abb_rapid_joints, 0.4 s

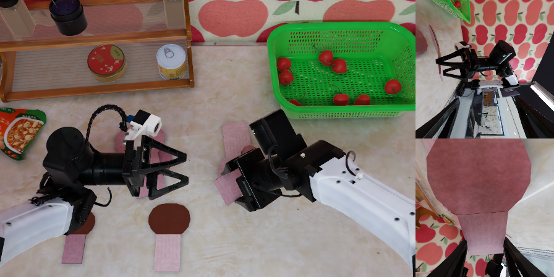R joints 31 95 62 -31 -22 92, 295 -51 100, 14 53 -84, -80 -44 -41, 58. L joints -17 93 36 57 74 -91, 279 49 221, -2 -100 0, 1 0 100, 93. Camera 0 1 848, 48 0 -88, -1 -100 0
T_ROB_R: MoveAbsJ [30.9,95.3,62.2,-30.9,-22.0,92.5], vmax, fine, tool0;
T_ROB_R: g_MoveTo 58.1;
T_ROB_L: MoveAbsJ [-16.8,93.0,36.2,57.3,73.6,-91.0], vmax, fine, tool0;
T_ROB_L: g_MoveTo 92.5;

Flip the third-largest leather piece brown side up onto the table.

T_ROB_R: MoveAbsJ [27.9,83.2,34.4,27.4,-50.9,89.7], vmax, fine, tool0;
T_ROB_R: g_MoveTo 47.3;
T_ROB_L: MoveAbsJ [-16.8,93.0,36.2,57.3,73.6,-90.8], vmax, fine, tool0;
T_ROB_L: g_MoveTo 93.4;
